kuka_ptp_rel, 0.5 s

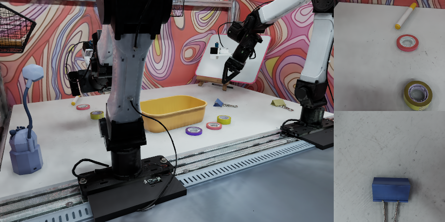R joints 5 87 61 -44 -16 -36, 331 -228 116, 32 31 -89, 69 -73 0, 76. L joints -5 60 19 18 -14 -4, 332 312 141, 91 15 -39, 16 -99 -1, 92. Camera -461 437 320, 85 -42 -32, -45 -89 0

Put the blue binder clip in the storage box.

R: PTP_REL {A1 0.79, A2 1.78, A3 0.48, A4 2.47, A5 0.38, A6 1.03}
R: GRIP(76.2)
